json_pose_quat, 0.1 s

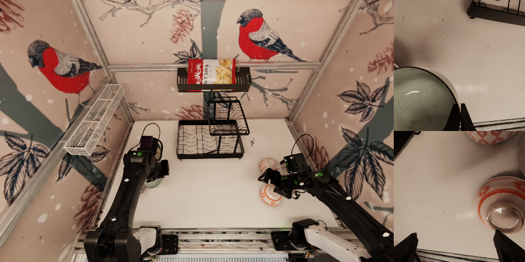R 205 -215 114, 31 36 -88, -39 -79 -47, 88. L 250 267 172, 28 -16 -95, 7 -98 18, 3. Camera -107 112 855, 66 -1 -75, -3 -100 -2
{"right": {"position": [0.205, -0.215, 0.114], "rotation": [0.220, -0.941, 0.233, -0.111], "gripper": 0.088}, "left": {"position": [0.250, 0.267, 0.172], "rotation": [0.087, 0.986, 0.048, 0.136], "gripper": 0.003}}

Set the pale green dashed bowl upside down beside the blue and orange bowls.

{"right": {"position": [0.219, -0.194, 0.128], "rotation": [0.303, -0.912, 0.257, -0.100]}, "left": {"position": [0.260, 0.223, 0.183], "rotation": [0.180, 0.971, 0.064, 0.145], "gripper": 0.000}}
